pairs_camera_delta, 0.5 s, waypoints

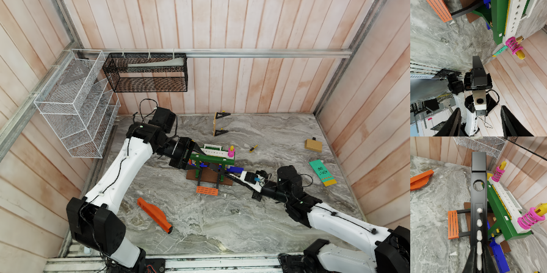R 127 159 808, -82 -18 55, 37 -89 26, 8. L -17 83 738, 76 40 51, 35 -92 19, 47. Camera 887, 0 -63 -78

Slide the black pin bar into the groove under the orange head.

R: position x=-5 y=-1 z=-12 rotation rx=+2.8 ry=-3.7 rz=-0.4 grip=-8 | L: position x=+1 y=+7 z=-1 rotation rx=-2.9 ry=+0.2 rz=+0.2 grip=+1
